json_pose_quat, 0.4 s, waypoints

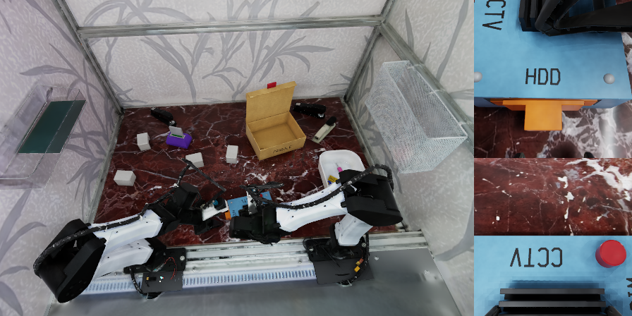R 142 -31 51, 70 11 -71, 16 -99 1, 64. L 122 92 29, 11 -71 -69, -99 -17 1, 38. Camera -199 32 872, 57 -2 -82, -6 -100 -2
{"right": {"position": [0.142, -0.031, 0.051], "rotation": [0.028, -0.921, -0.078, -0.380], "gripper": 0.064}, "left": {"position": [0.122, 0.092, 0.029], "rotation": [0.257, 0.705, -0.591, 0.295], "gripper": 0.038}}

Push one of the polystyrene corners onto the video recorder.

{"right": {"position": [0.142, -0.031, 0.077], "rotation": [0.022, -0.921, -0.098, -0.376], "gripper": 0.022}, "left": {"position": [0.186, 0.154, 0.080], "rotation": [0.167, 0.867, -0.397, 0.250], "gripper": 0.060}}
